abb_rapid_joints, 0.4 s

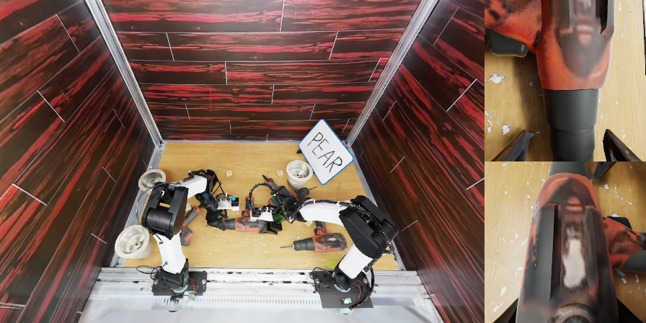R joints 39 97 45 -9 -30 -44, 218 -14 31, -1 64 -76, 100 3 0, 68. L joints -15 107 62 -59 34 75, 227 147 36, -35 -47 -81, -92 2 38, 69. Camera -134 62 897, 63 0 -78, 0 -100 -1
T_ROB_R: MoveAbsJ [39.0,97.2,45.0,-8.9,-30.2,-43.6], vmax, fine, tool0;
T_ROB_R: g_MoveTo 68.5;
T_ROB_L: MoveAbsJ [-15.5,106.8,62.3,-59.1,33.7,74.7], vmax, fine, tool0;
T_ROB_L: g_MoveTo 68.9;

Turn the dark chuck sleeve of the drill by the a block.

T_ROB_R: g_MoveTo 27.3;
T_ROB_L: MoveAbsJ [-14.3,108.4,62.6,-62.4,30.0,76.7], vmax, fine, tool0;
T_ROB_L: g_MoveTo 69.8;
